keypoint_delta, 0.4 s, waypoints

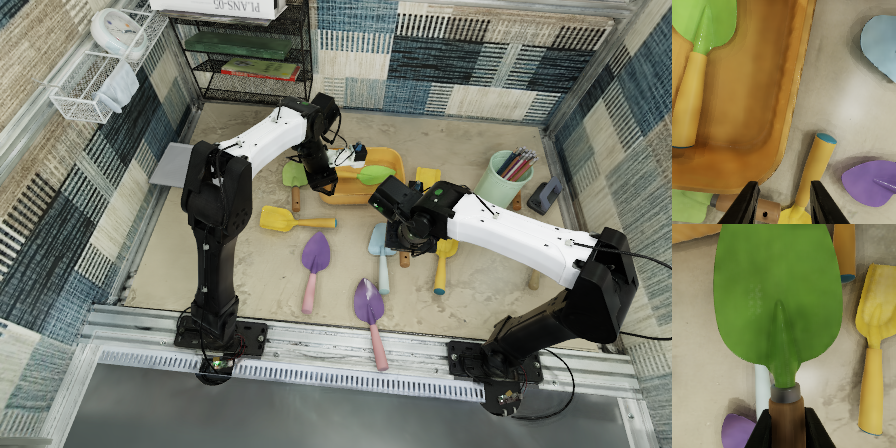R 167 721 384, 4 95 31, 99 0 -13, 21. L -6 737 548, 28 96 0, 23 -7 -97, 35. Camera 845, 2 86 51, 100 -2 0

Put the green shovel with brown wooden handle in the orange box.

R496497577483498489436496519 L490503365514501566450495539
